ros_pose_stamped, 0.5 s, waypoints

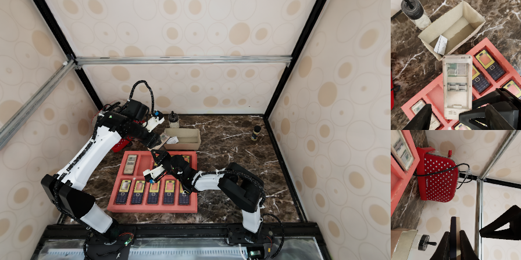R 309 131 198, 66 75 -5, -11 16 98, 14. L 342 126 262, 37 -30 -88, -65 -76 -1, 64. Camera -129 -55 885, 64 -1 -77, -1 -100 0
right_pose: {position: {x: 0.3086, y: 0.1312, z: 0.1982}, orientation: {x: 0.190, y: 0.701, z: 0.619, w: 0.300}}
right_gripper: {position: 0.0142}
left_pose: {position: {x: 0.3418, y: 0.1260, z: 0.2620}, orientation: {x: 0.909, y: -0.336, z: 0.235, w: 0.081}}
left_gripper: {position: 0.0640}

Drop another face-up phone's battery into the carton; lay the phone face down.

right_pose: {position: {x: 0.3025, y: 0.1330, z: 0.2188}, orientation: {x: 0.171, y: 0.687, z: 0.636, w: 0.306}}
right_gripper: {position: 0.0000}
left_pose: {position: {x: 0.3418, y: 0.1242, z: 0.2629}, orientation: {x: 0.911, y: -0.328, z: 0.237, w: 0.083}}
left_gripper: {position: 0.0643}
